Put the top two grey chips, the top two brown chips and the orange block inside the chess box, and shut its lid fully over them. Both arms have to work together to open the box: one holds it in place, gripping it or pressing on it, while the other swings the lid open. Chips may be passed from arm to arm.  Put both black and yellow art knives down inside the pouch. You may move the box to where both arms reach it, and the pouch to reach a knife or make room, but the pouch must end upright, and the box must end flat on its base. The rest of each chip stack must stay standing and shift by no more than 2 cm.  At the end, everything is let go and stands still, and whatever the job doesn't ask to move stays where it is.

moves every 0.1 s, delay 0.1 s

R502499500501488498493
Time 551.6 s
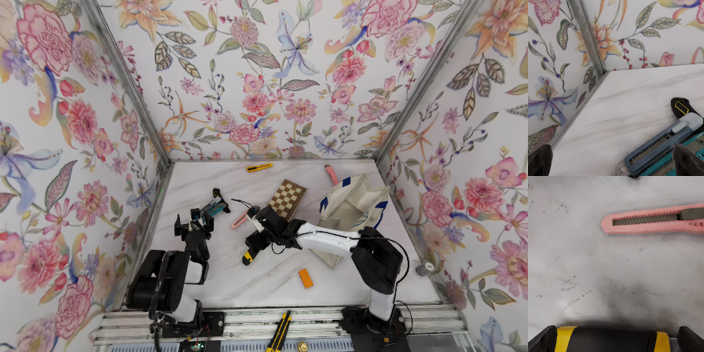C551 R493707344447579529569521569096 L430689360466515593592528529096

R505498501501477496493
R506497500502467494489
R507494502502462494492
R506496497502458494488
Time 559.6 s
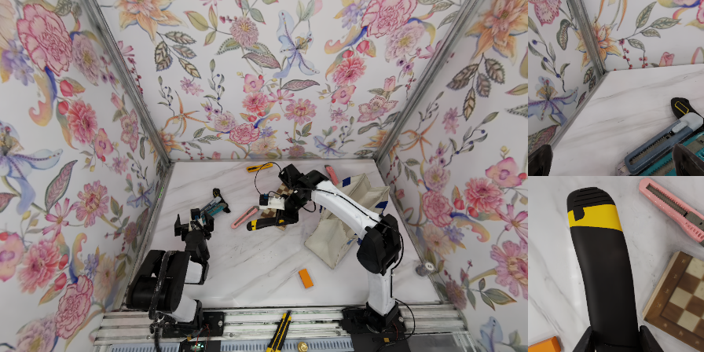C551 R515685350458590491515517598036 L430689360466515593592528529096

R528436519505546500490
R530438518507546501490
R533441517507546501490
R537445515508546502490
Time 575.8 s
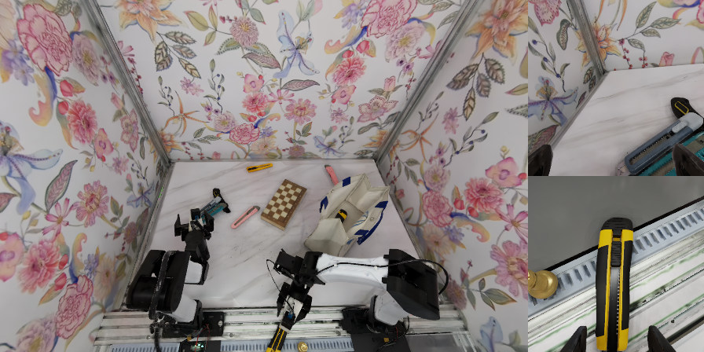C551 R520711272469575441411500546050 L430689360466515593592528529096

R503521496499502495500
R504520496499502495500
R504520496499502495500
R505522495498502495500
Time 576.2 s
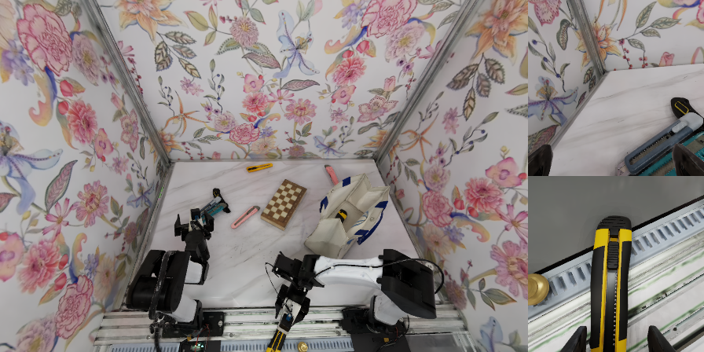C551 R519713272468574441412499547050 L430689360466515593592528529096

R506520496498501494500
R506517497499501494500
R506514498499501495500
R506512498499501495500
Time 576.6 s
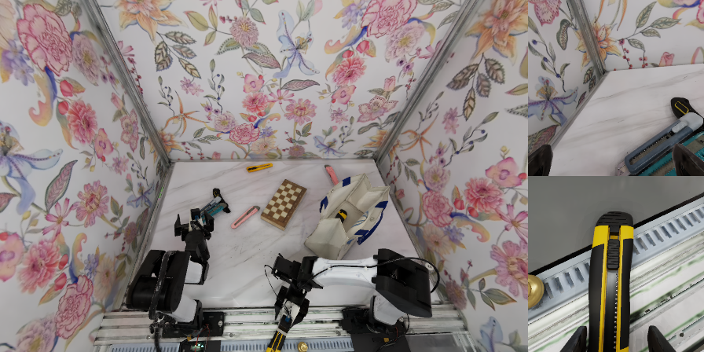C551 R518716271469574441412500547050 L430689360466515593592528529096

R507512498499502495500
R507512498499502495500
R507511498499501495500
R505508499499501497500
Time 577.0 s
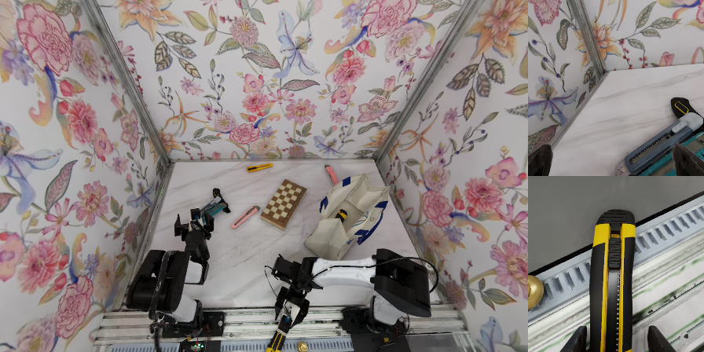C551 R519717270470575441412502548050 L430689360466515593592528529096

R503504500
R502501500
hold
hold
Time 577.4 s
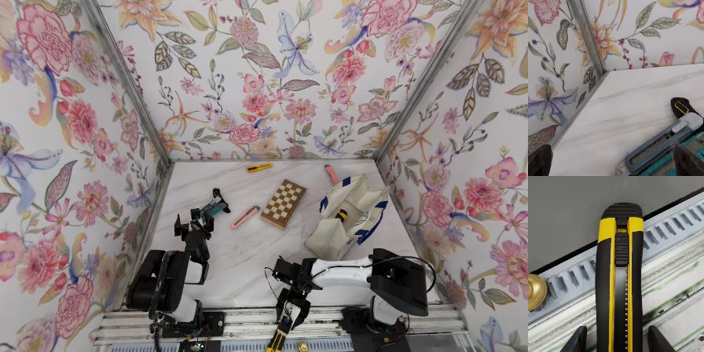C551 R520719270471575440412504548050 L430689360466515593592528529096

hold
R500499501501500500466
R500499501501500500466
R500499501501500500481
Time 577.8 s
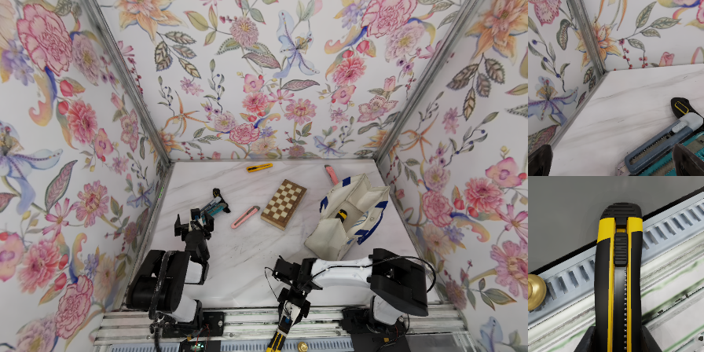C551 R520719270471575440412504548034 L430689360466515593592528529096

R500499501501500500483
R500499501501500500483
R500499501501500500483
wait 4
R500482501
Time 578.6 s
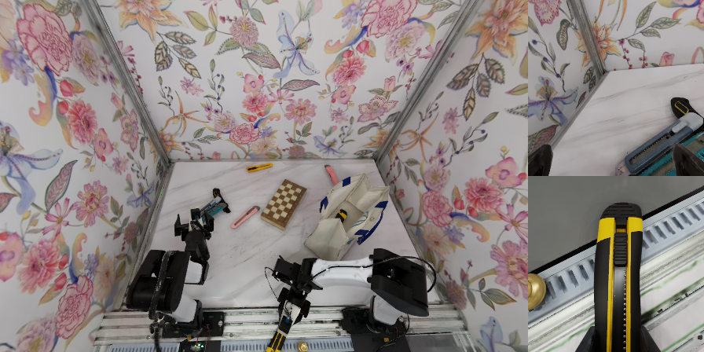C551 R520719270471575441412504548033 L430689360466515593592528529096

R500465501
R502453509500507499490
R502447515498515499490
R509451524497526495490
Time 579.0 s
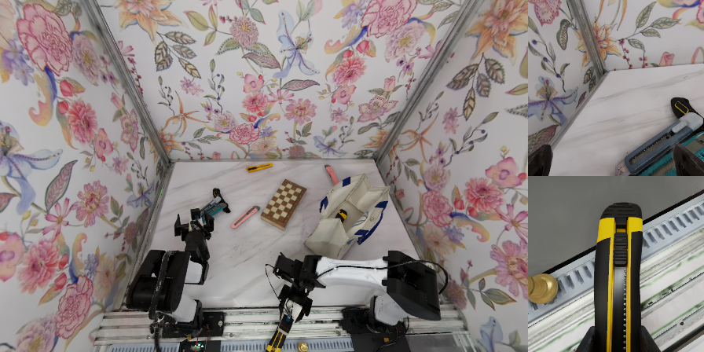C551 R521708273468577445415502552033 L430689360466515593592528529096

R513455532496534492490
R513456537496539492490
R511456538496541493490
R510456539496542494490
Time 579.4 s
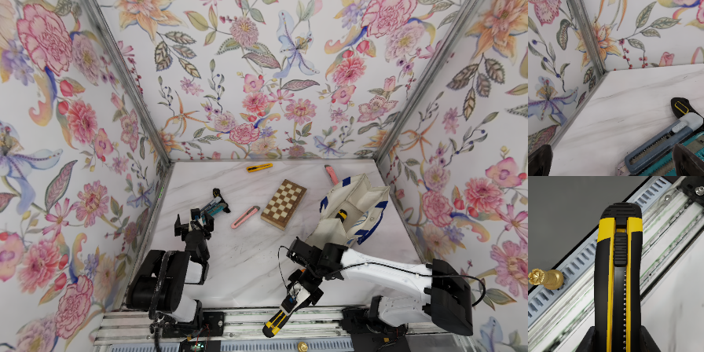C551 R525696282457579457435506576033 L430689360466515593592528529096

R510457540497542495490
R510457541497542496490
R510457541498543497490
R510457542499543498490
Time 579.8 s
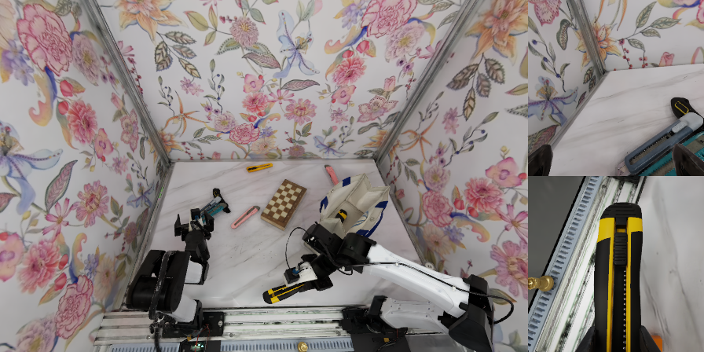C551 R530684294448582477472510596033 L430689360466515593592528529096

R511457542499543499490
R512457544500543500490
R513457545501544500490
R514457546502544501490
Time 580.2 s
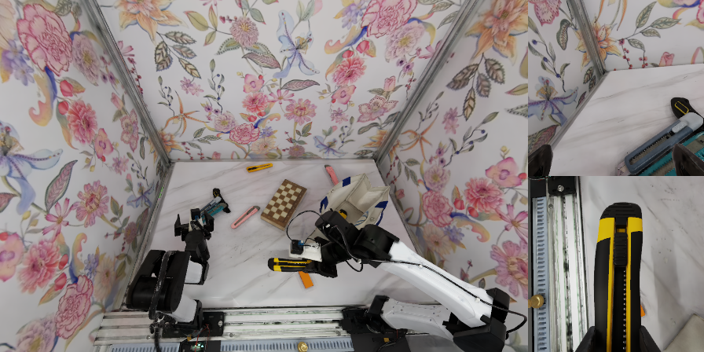C551 R535671307447585502519510598033 L430689360466515593592528529096

R515457546503544502490
R517459548503545502490
R518462549503545502490
R520467550502545502490
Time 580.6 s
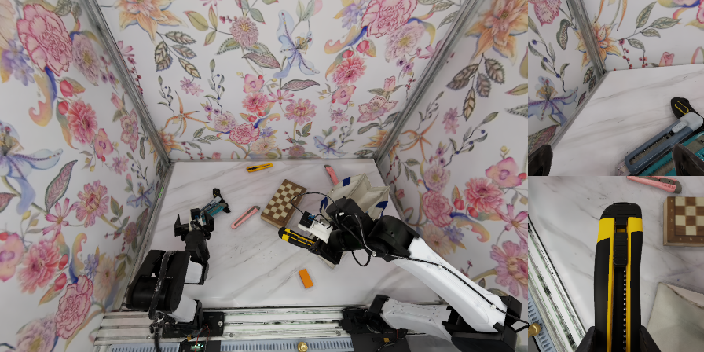C551 R540660317453585523554507584033 L430689360466515593592528529096

R522470550503545502490
R525474549503545503490
R527476549503545503490
R531480547503546504490
